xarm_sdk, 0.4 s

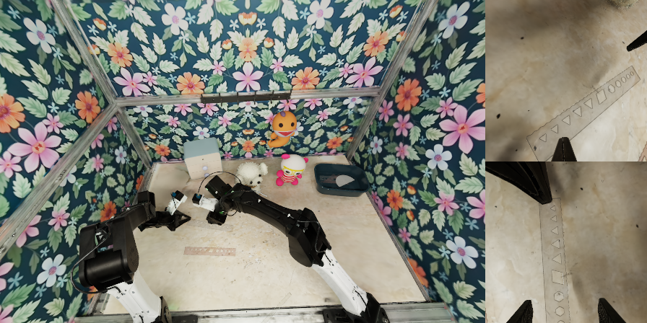R 358 169 73, 14 48 -87, 96 -27 1, 54. L 363 282 46, 31 -67 -67, -63 -67 39, 0. Camera -47 37 824, 69 0 -73, -3 -100 -3
right.set_servo_cartesian([357.6, 169.0, 72.6, 179.5, -29.9, 74.3])
right.set_gripper_position(499)
left.set_servo_cartesian([362.9, 282.2, 45.8, 150.0, -39.5, -22.8])
left.set_gripper_position(0)

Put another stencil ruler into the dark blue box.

right.set_servo_cartesian([353.3, 188.5, 52.1, 180.9, -30.9, 77.1])
right.set_gripper_position(494)
left.set_servo_cartesian([362.9, 282.1, 45.8, 150.0, -39.5, -22.8])
